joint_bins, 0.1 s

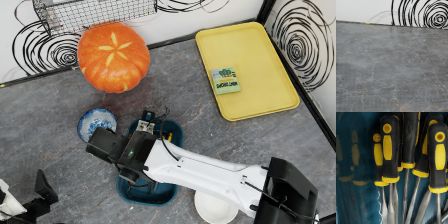R joints 48 125 102 -54 16 78, 351 18 83, 35 -1 -94, -50 -85 -18, 17. L joints -2 89 12 63 -5 -4, 366 305 119, 97 5 -23, 6 -100 5, 88. Camera 148 -3 754, 41 -13 -90, -31 -95 0

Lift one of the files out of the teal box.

128 129 128 130 128 128 51 128 128 128 128 128 128 255
